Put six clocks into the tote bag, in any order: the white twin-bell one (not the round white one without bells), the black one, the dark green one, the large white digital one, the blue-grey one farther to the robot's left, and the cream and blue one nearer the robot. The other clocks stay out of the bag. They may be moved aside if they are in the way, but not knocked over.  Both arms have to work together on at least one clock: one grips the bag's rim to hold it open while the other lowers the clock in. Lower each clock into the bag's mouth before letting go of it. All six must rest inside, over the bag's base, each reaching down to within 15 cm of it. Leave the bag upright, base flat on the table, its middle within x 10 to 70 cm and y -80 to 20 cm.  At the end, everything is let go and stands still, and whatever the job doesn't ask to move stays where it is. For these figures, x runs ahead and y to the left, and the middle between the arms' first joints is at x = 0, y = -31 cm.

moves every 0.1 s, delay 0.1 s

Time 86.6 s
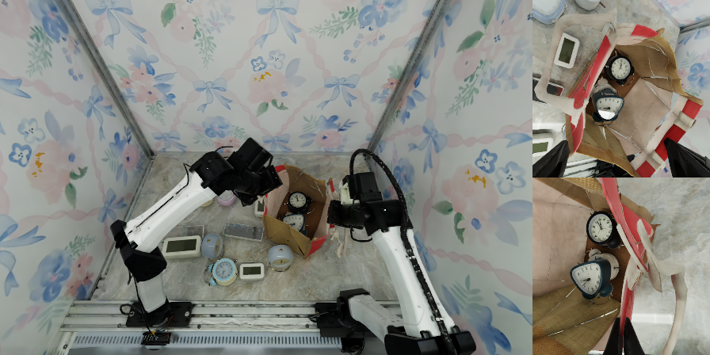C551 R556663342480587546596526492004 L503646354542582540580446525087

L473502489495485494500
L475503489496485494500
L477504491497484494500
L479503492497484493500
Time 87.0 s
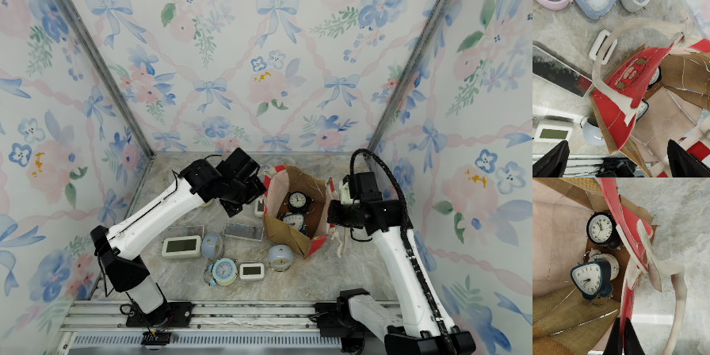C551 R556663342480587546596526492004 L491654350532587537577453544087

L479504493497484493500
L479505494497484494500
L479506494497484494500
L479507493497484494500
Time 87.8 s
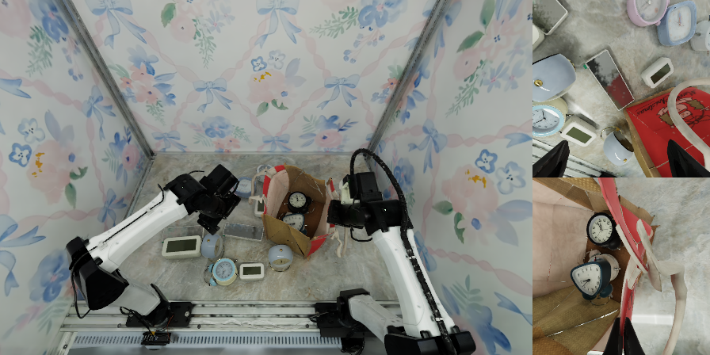C551 R556663342480587546596526492004 L469670345515594529556467576087

L478512493496484496500
L479512492496484496500
L479513493496485496500
L480513493495485496500
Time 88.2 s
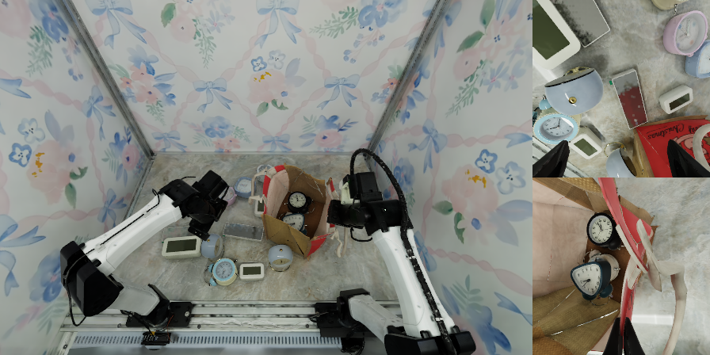C551 R556663342480587546596526492004 L458678342507597524540476588087

L481515493495485495500
L482515493495485495500
L482516492495486495500
L482515494495486496500
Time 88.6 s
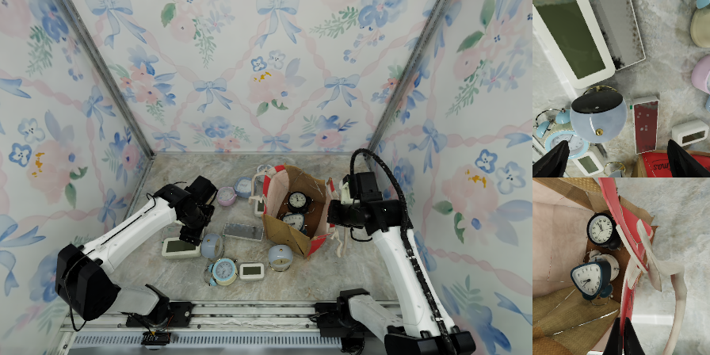C551 R556663342480586546596526492004 L447687339501599515523486596087

L482516494496486496500
L483517495496487496500
L493509497499492495500
L496507500500493495500
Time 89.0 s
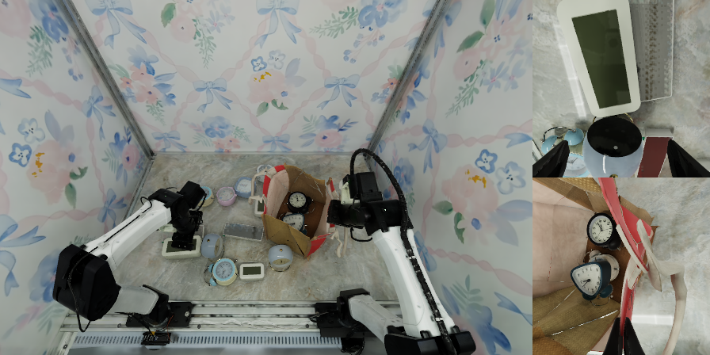C551 R556663342480586546596526492004 L437695336497600505506495600087

L497506501500494495500
L494509500499493496500
L499505500500496496500
L503506502501498496500
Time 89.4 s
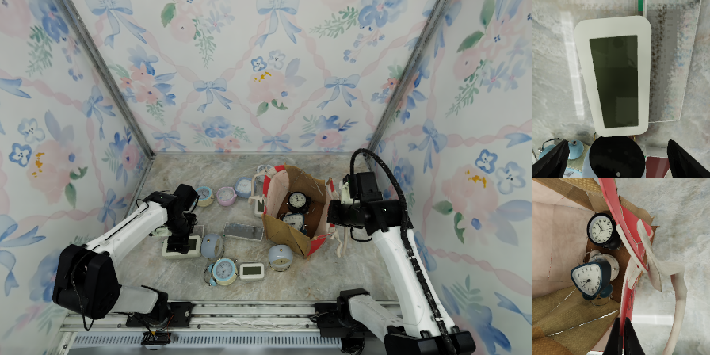C551 R556663342480586546596526492004 L432699334497600501497499600087

L505506503501499496500
L505507503501499496500
L506506503501499496500
L506506503501499496500
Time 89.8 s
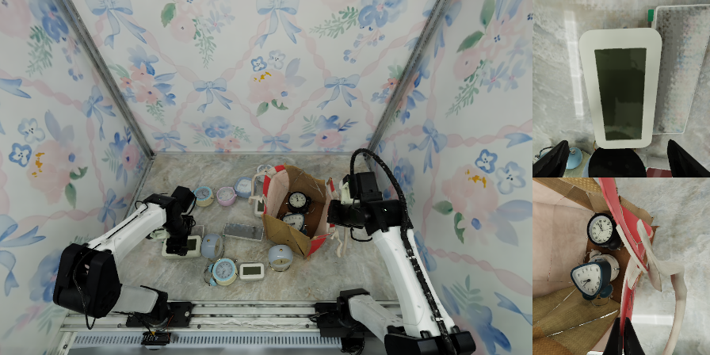C551 R556663342480586546596526492004 L430702334497600500494500600087

L506505503501499497500
L506506503501499497500
L507504504502500497500
L507502504502500497500
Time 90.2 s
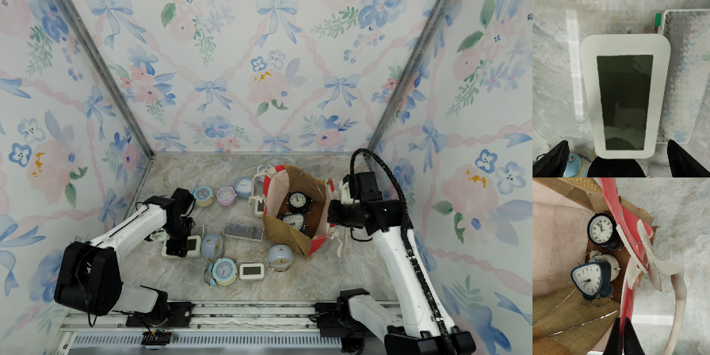C551 R556663342480586546596526492004 L429705333497600498492501600087

L508499505502501497500
L508498505502501497500
L508498504502501497500
L508497504502501497500
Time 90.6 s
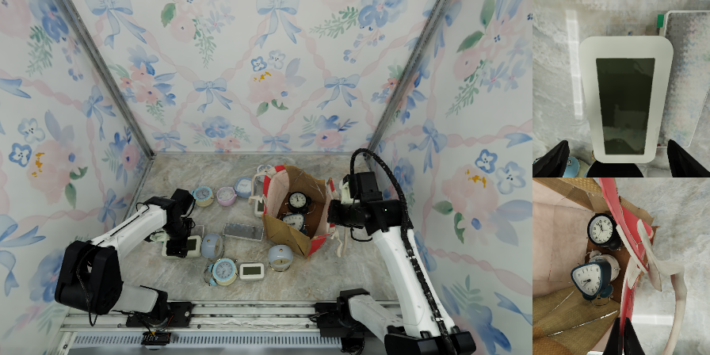C551 R556663342480586546596526492004 L428705333497600498491501600087

L508497503502501497500
L507497503502501497500
L505497502
L504497502
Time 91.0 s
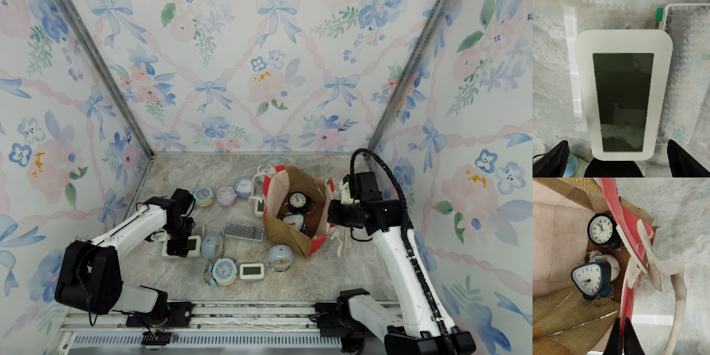C551 R556663342480586546596526492004 L429705334499600499491501600087

L502497502
L501497502
L500498502
L500498502
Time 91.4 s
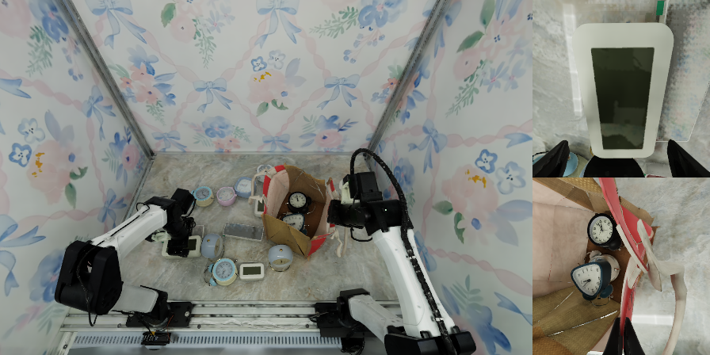C551 R556663342480586546596526492004 L430705334500600499491501600087

L500498501
hold
hold
hold
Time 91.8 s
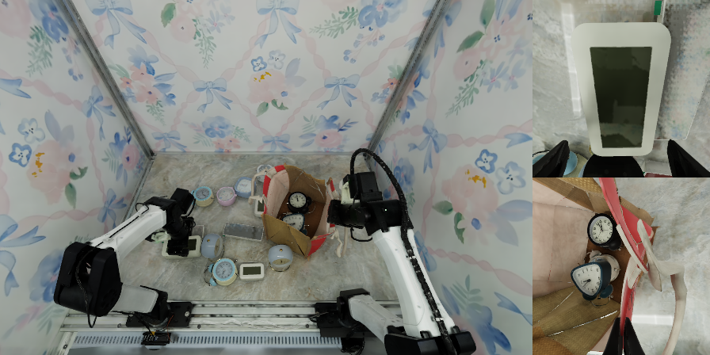C551 R556663342480586546596526492004 L430705334500600500491500600087

hold
L500506502500499500500
L500512503500498500500
L500518502
L499524499
L498527496496499501500
L498526496497499501500
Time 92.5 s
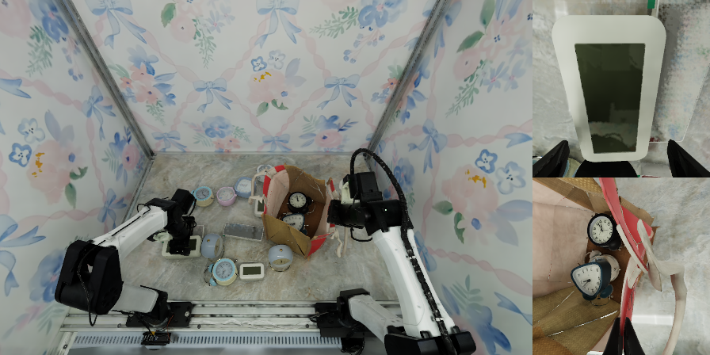C551 R556663342480586546596526492004 L431708336500600503491497600087

L498521497
L498517496
L498513496498499501460
L497511495497499501460
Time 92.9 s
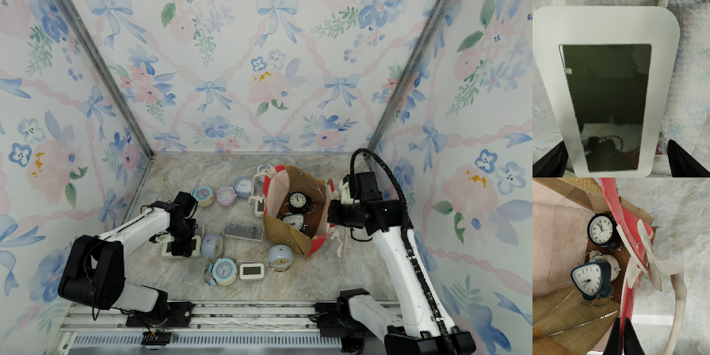C551 R556663342481586546596526492004 L431711336501600503491497600079

L497510494497499501460
L497510494496499501460
L497510494497499501460
L497499494497499501490
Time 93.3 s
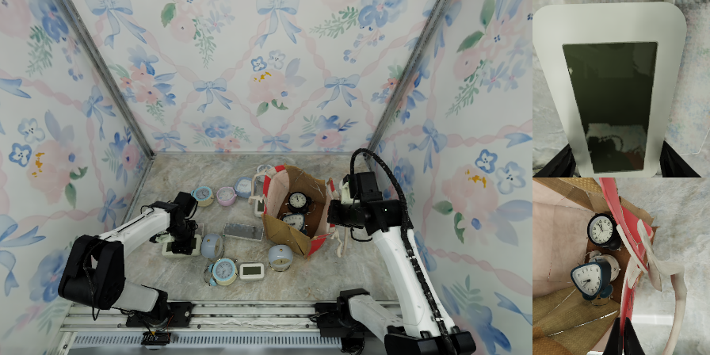C551 R556663342481586546596526492004 L431712336501600503491497600071

L498488494497499501490
L498467494497499501490
L498447495497499501490
L498452497
L497469493
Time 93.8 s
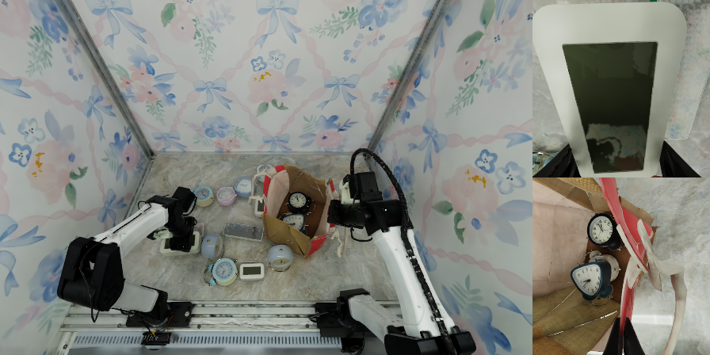C551 R556663342481587546596526492004 L431703338501600503490497599071

L496489486495500502490
L496495487495500502490
L497495493
L498495495
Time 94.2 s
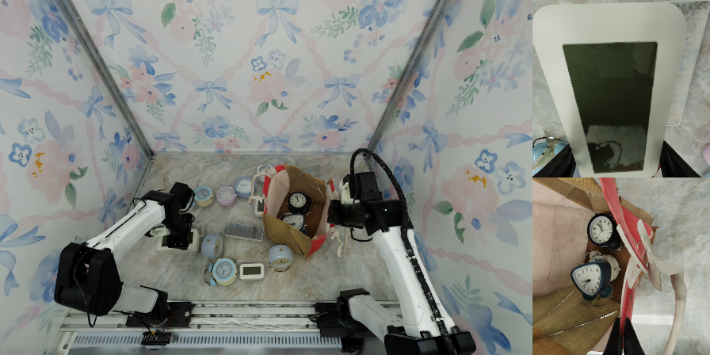C551 R556663342481587546596526492004 L430699336500600501490499599071

L499495497
L499495500
L500496501
L500497502
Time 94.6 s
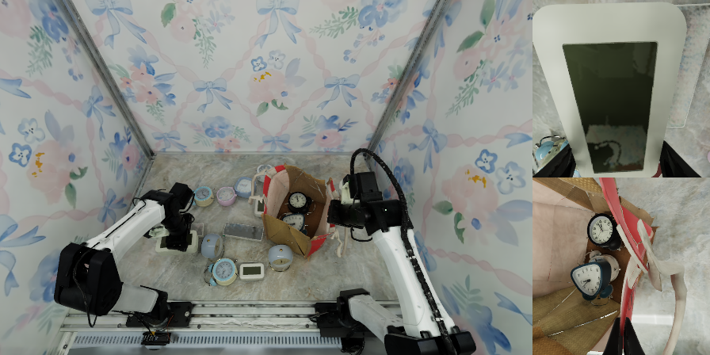C551 R556663342481587546596526492004 L430699335499600499490501599071

L500498501
hold
hold
hold
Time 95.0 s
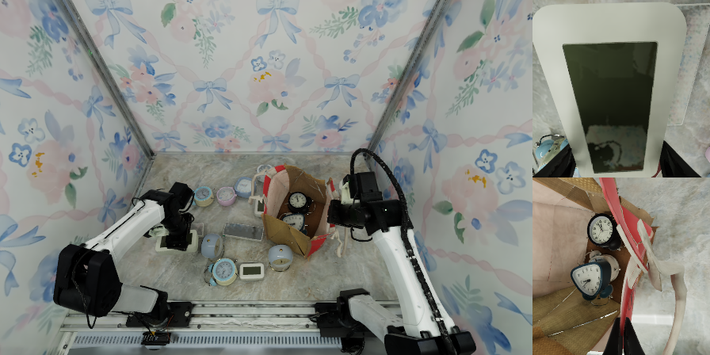C551 R556663342481587546596526492004 L430698335499600500490500599071

hold
L499485501
L499470501
L510452502503502498490
L520444500504505497490
L534446498505509495490
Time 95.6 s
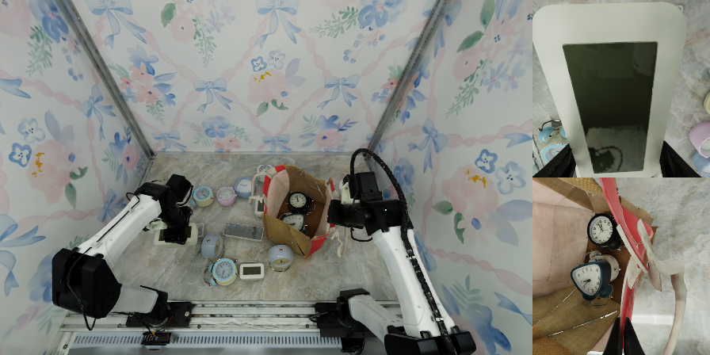C551 R556663342481587546596526492004 L432687338501600505491495600071

L543451498506510493490
L550458499507511492490
L554461502508512490490
L556463507509512490490
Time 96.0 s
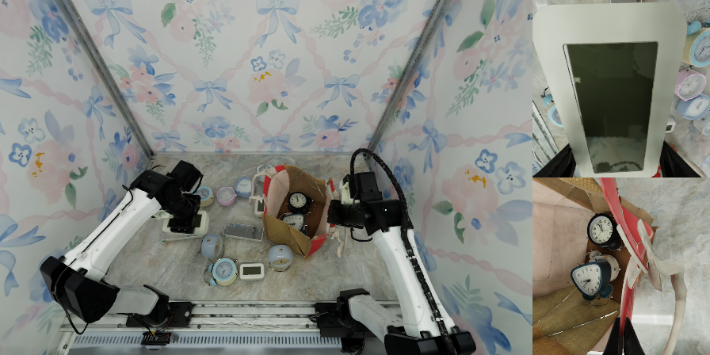C551 R556663342481587546596526492004 L446668339508598517505482598071

L557465510509512490490
L559465513510512490490
L560464514511513489490
L561463515512513489490
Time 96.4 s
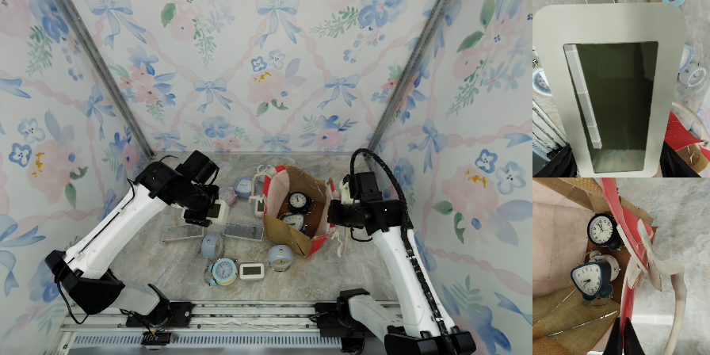C551 R556663342481587546596526492004 L464654341521594528517469593071

L561462516513513489490
L558466516513512490490
L554470517512511491490
L550477518511510492490
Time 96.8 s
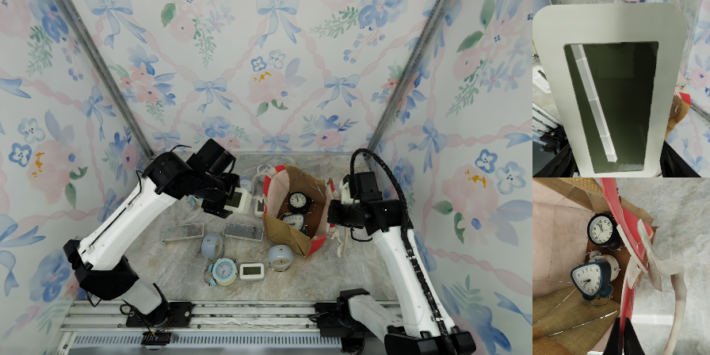C551 R556663342481587546596526492004 L481641344535587535525456586071

L549480518511509492490
L549485517511509492490
L551486518511509491490
L554488520512508490490
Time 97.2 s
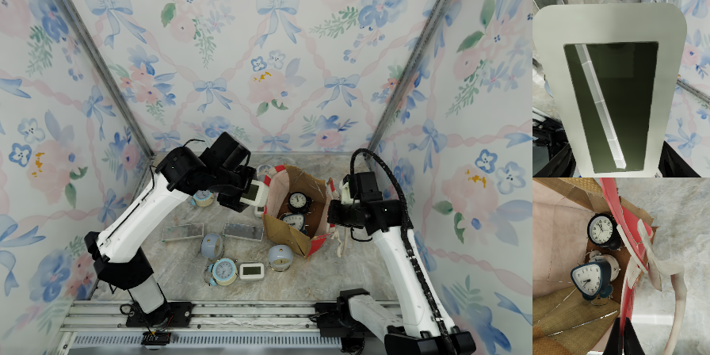C551 R556663342481587546596526492004 L494635346543582538530448580071

L556489521512508489490
L558492520511507489490
L559493521511507488490
L559493521512506487490
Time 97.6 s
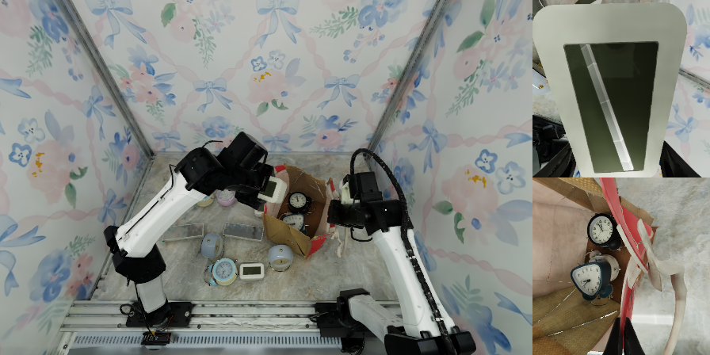C551 R556663342481587546596526492004 L507635348550577540531441574071

L559494520512506486490
L560494520511506486490
L561497520511506486490
L553509520508505491490
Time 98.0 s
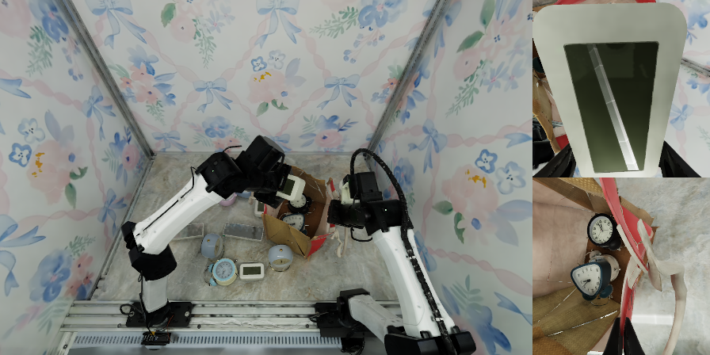C551 R556663342481587546596526492004 L520636351557571541530435569071

L543517517505504495490
L533525516502503499490
L527529516501503501490
L526532516501502501490
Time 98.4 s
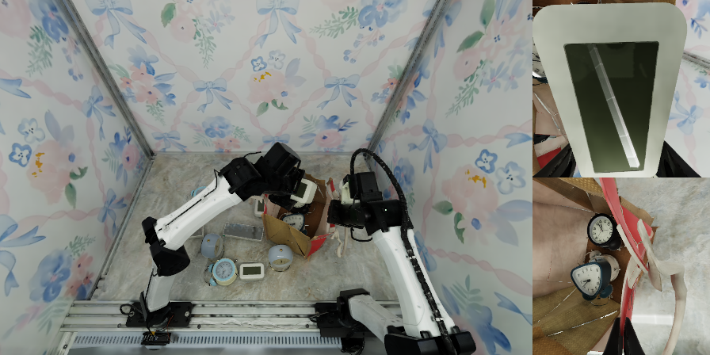C551 R556663342481587546596526492004 L529644354557572540533436569071

L526534517501502501490
L527536519501502501490
L528540521501502501490
L528540524501501500490
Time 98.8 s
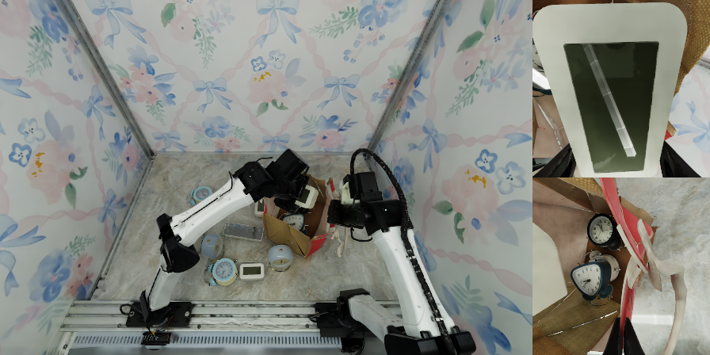C551 R556663342481587546596526492004 L533656356552577536537441572071

L527537526
L525532529503500496490
L524531531504500496490
L519524527504500496490
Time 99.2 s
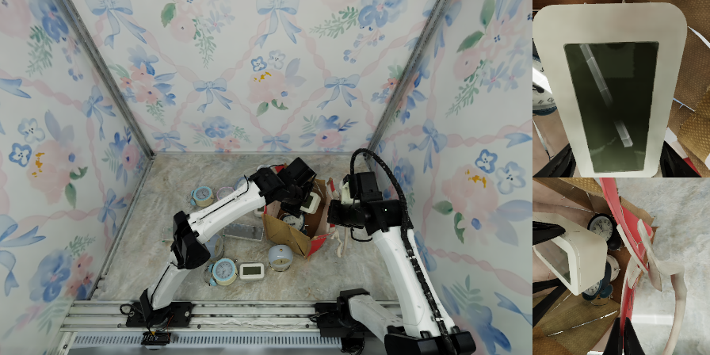C551 R556663342481587546596526492004 L538668360549580534539444574071

L518525527504500496490
L517520526504500495490
L517520526504500495490
L514520523503500496490
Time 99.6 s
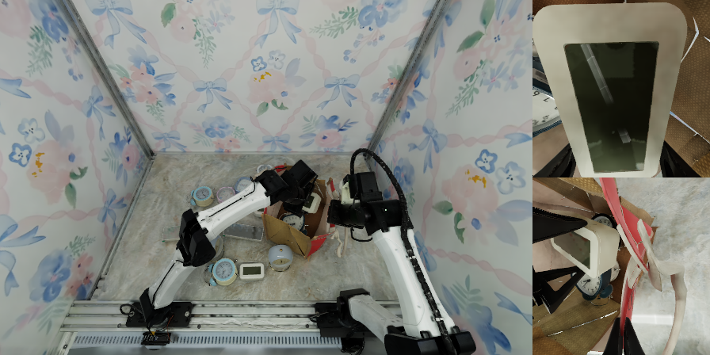C551 R556663342481587546596526492004 L540675365548580535538445574071

L513519521503501497490
L512513519504501496490
L512513519504501496490
L510515519503500497490
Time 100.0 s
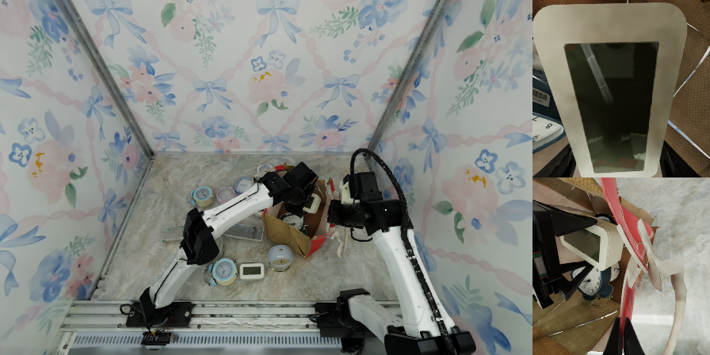C551 R556663342481587546596526492004 L541680367548580535538445575071

L509517519503500497490
L508519519502500498490
L507520519
L506522519
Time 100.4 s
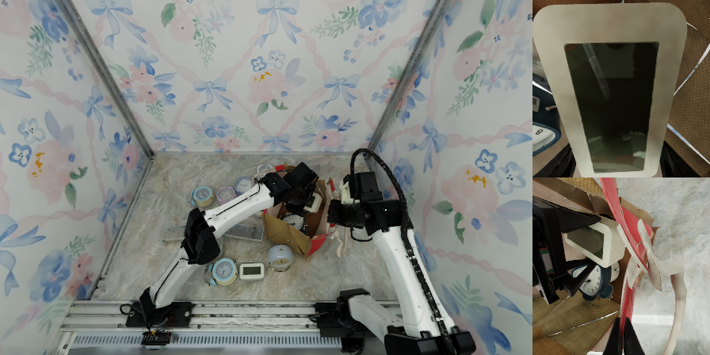C551 R556663342480586546596526492004 L542680368549579536537444574071

L505521518
L504519517
L503518516
L503518516
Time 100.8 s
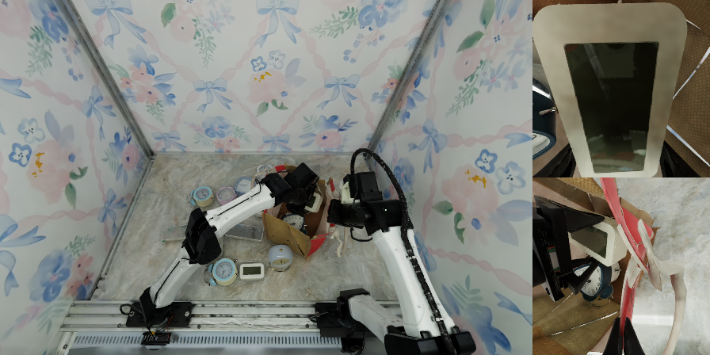C551 R556663342480586547596526491004 L543681369549579537537443573071

L503518516
L503518516
L501516514
R501502498 L499509510
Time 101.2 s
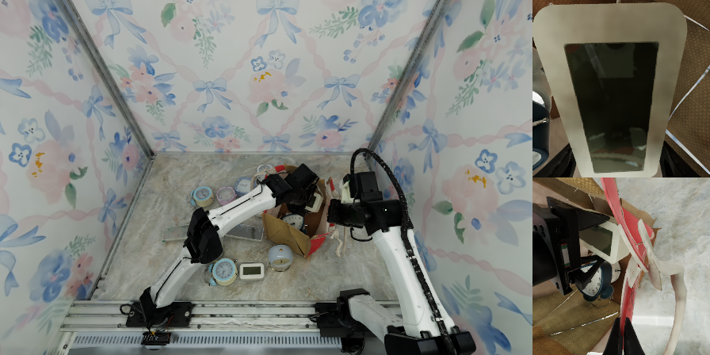C551 R556662342480586547596527492004 L544684371550578537537442573071

R501502497 L497505506
R502502497 L497506504
R502502497 L496506503
R502502497 L496506502
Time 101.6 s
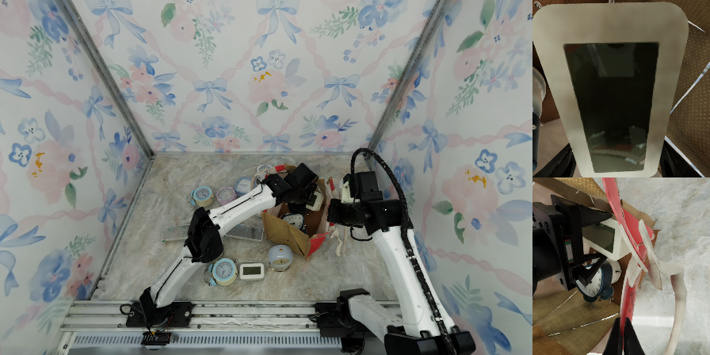C551 R556662343480586547596527492004 L545684372552577537536441573071

R501502497 L496506502
R501502497 L496506502
R501502497 L496506502
R501502497 L496506502
R501502497 L496506501
R501502497 L496505501
R501501498 L496505501
R501501498 L496504501
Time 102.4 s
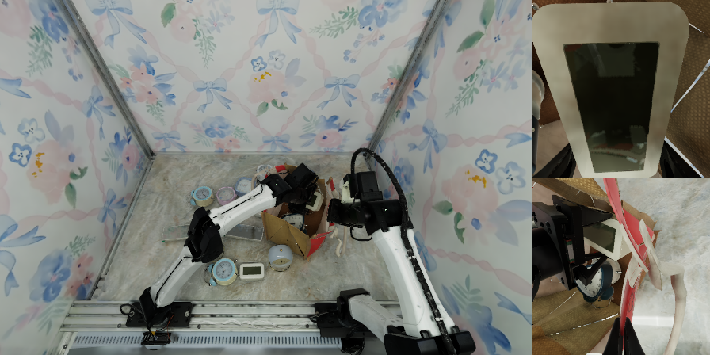C551 R556662343480586547596527492004 L545685372552577537536441572071

R501501498 L496504501
L496504501
L497503501
L497503501
L497503501
L497503501
L497503501
L497503501
L497503501
L497503501
L497503501
L497503501
L497503501499498501514
L497503501499498501512
L497503501499498501511
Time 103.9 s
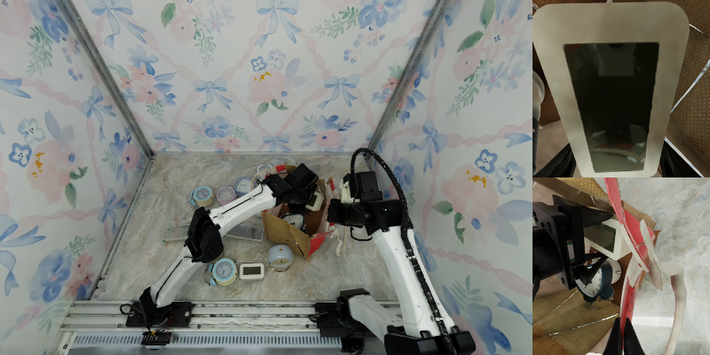C551 R556662343480586547596527492004 L545685372552577537536441572077

L497502501
L497502501
L497501501
L496487494500500500500
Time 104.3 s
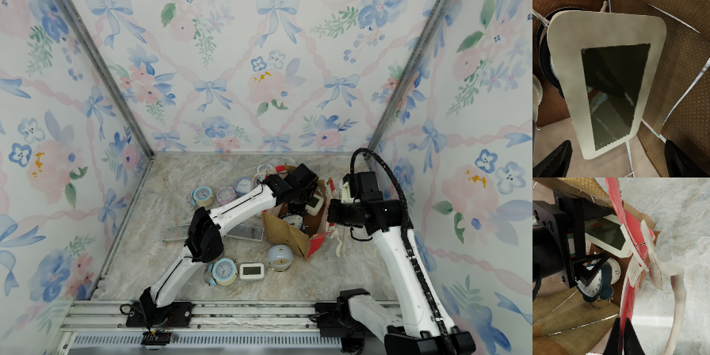C551 R556662342480586547596527492004 L545685372552577537536441572082

L494473487501501499500
L489453475
L484434464501503498500
L487434468502503497500
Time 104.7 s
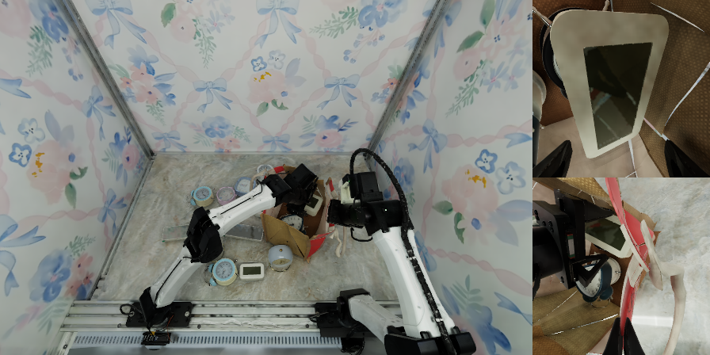C551 R556663342479586546596527494004 L544685370550579536538443573082

R502498505501504500498 L487417467506504493500
R500495510504504501498 L494427473506504492500
R498491515507502502498 L496418466507505489500
R496490518508501503498 L505431467506506489500
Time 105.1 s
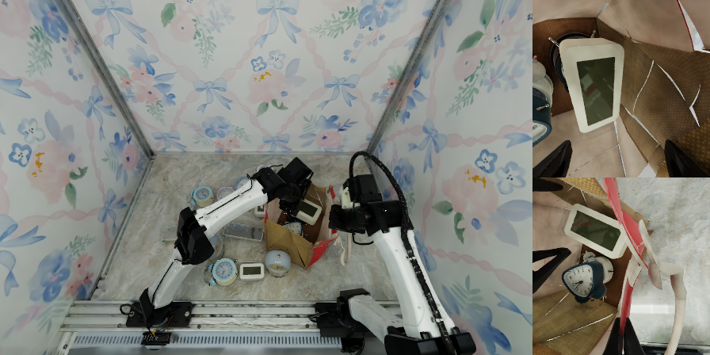C551 R557665337482590540597523490004 L535674367546581536538445574082

R495489518509500503498 L504417464508507485500
R495489518509500502498 L509425467507508485500
R495490517508499502498 L512434469507508486500
R496490516508499502498 L509423466508508484500
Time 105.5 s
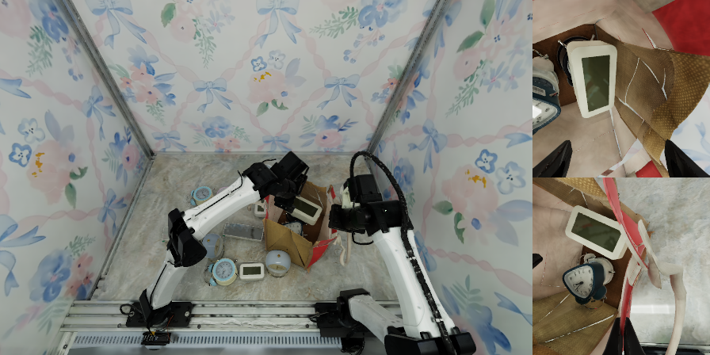C551 R557665338482590540597524489004 L531665365547580539537443574082

R496491514507499502498 L512430467508508484500
R497492512506499501498 L513431469508508484500
R499494508504500500498 L511413469511509480500
R500496505 L513424470510509481500
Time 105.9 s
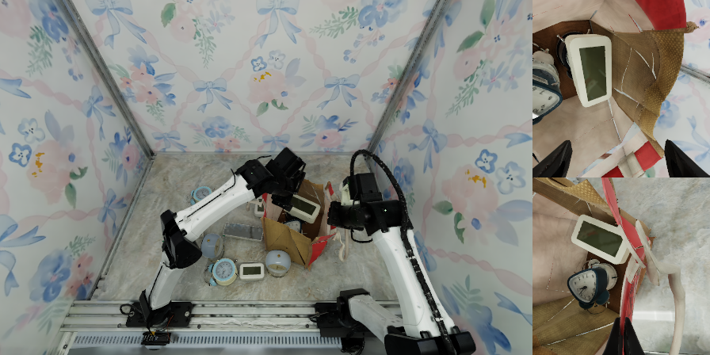C551 R556664341481588544596526491004 L529659363549578540535441572082

R500497502 L515431471509509483500
R500497501 L513414468513510479500
R501498500 L514422469512510480500
R501498500 L514426470511509481500
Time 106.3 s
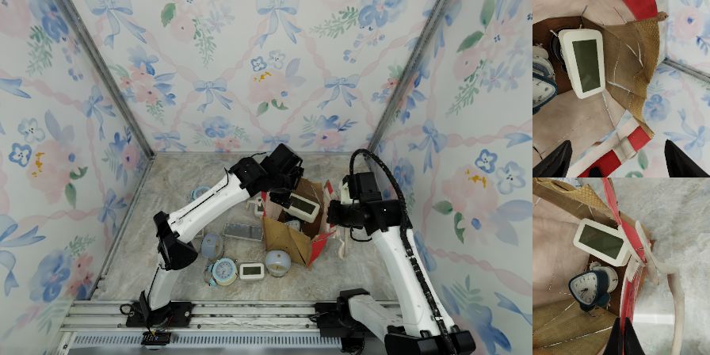C551 R556663342480587546596526492004 L528652363552574542532437571082

R501498500 L515435471510509483500
R501498499 L506445465512516490500
L496447458514522495500
L487446452517527499500
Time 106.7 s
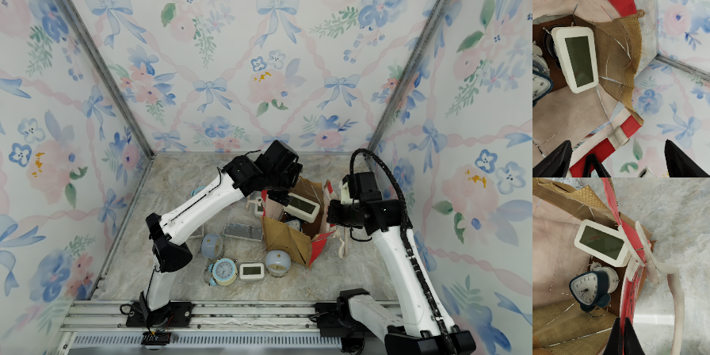C551 R556663342480587546596526491004 L526648361554572544533434567082

L494442455515524495500
L492447455515525497500
L489455454515527500500
L483462451515529504500
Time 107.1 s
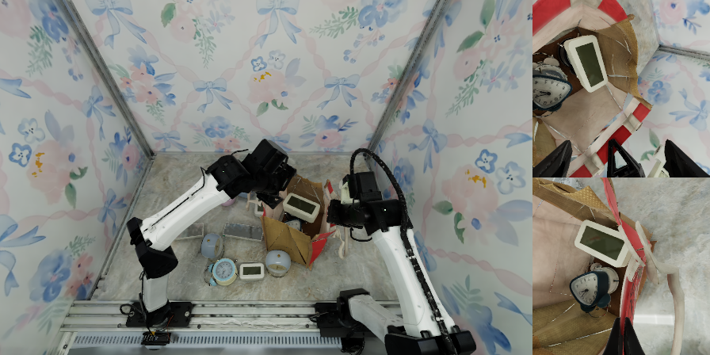C551 R556663342481587546596526491004 L519643355554573542548432555082

L480460450516531505505
L479457450516531505505
L478460450516532505505
L477464451516532506500
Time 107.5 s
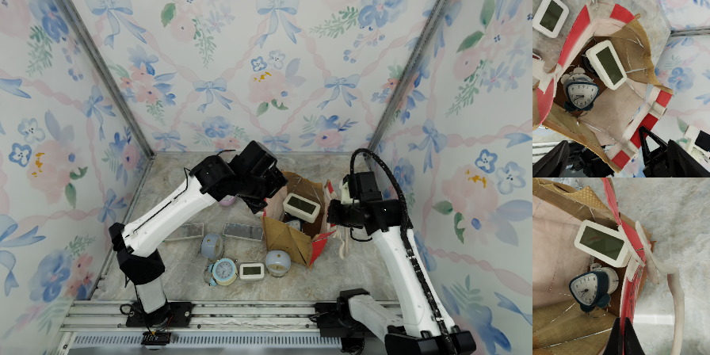C551 R556663342481587546596526491004 L510641348550578538568437538087

L478469451515532506500
L479472453515533506500
L480478455514533505500
L482482456513534505500
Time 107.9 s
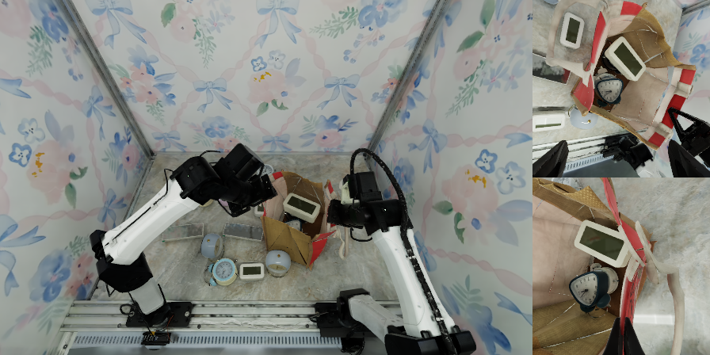C551 R556663342481587546596526491004 L499641340545583533584448516089

L485486458512535504500
L488489461512535502500
L491494464511536501500
L493497466510536500500
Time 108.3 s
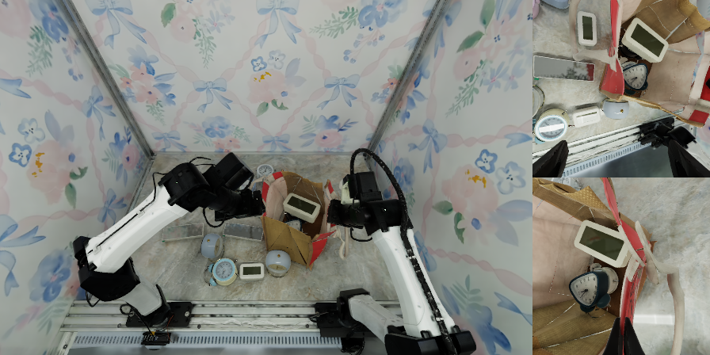C551 R556663342481587546596526491004 L490646334539588527592462492089

L498499469509537499500
L502502471508537498500
L505504473507538497500
L507505474507538496500
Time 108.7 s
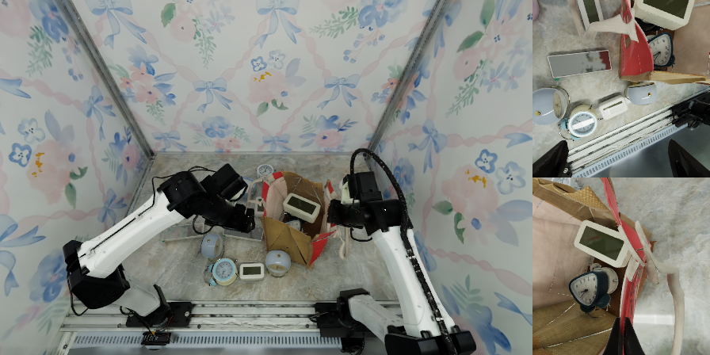C551 R556663342481587546596526491004 L483656329532593517591475468089

L509504476507538495500
L510504477507537495500
L511503478507537495500
L511505479507537495500
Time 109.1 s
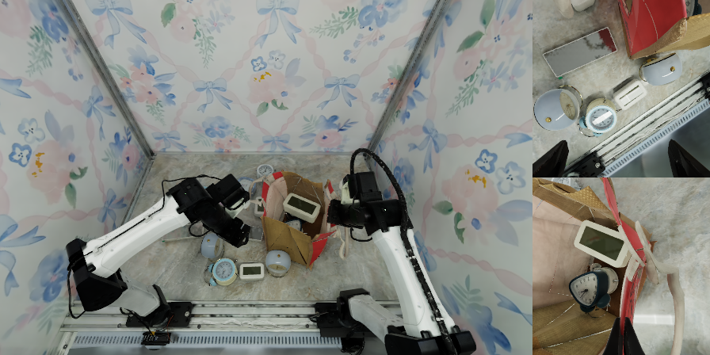C551 R556663342481587546596526491004 L479667325524597507582484444089

L511506480507537495500
L511507480506536495500
L511508482506536495500
L511509483506536495500
